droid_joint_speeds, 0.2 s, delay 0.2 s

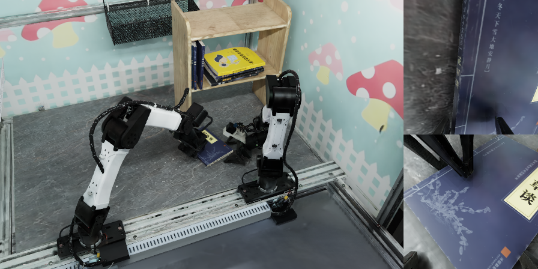R joints -24 88 20 -17 -56 -87, 214 -249 14, 38 73 -57, 90 -44 3, 92. L joints -61 124 87 -26 1 -86, 244 -138 21, 21 -38 -90, 38 -82 43, 38. Camera -726 236 1018, 70 -28 -66, -36 -93 1

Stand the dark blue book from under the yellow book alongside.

[0.30, -0.19, -0.20, 0.34, 0.02, 0.41, 0.00, 0.02, -0.23, -0.36, 0.13, 0.02, 0.02, 0.58]
